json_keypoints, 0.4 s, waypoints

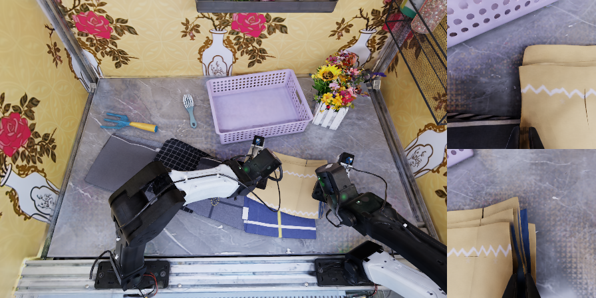R 238 -267 65, 62 -17 -76, -34 -94 -7, 8. L 299 -48 47, 56 -22 -80, -31 -95 4, 9. Camera -86 44 839, 51 0 -86, -1 -100 -1
{"right": {"points": [162.6, -247.0, 156.3, 242.4, -254.0, 65.8, 232.8, -280.5, 63.8]}, "left": {"points": [231.9, -22.4, 143.0, 294.6, -62.0, 47.6, 303.6, -34.5, 46.5]}}

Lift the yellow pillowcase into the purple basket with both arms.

{"right": {"points": [163.5, -245.0, 163.2, 243.1, -253.8, 73.2, 236.6, -272.7, 71.5]}, "left": {"points": [233.0, -27.4, 167.1, 301.5, -68.7, 77.1, 307.7, -49.8, 75.3]}}
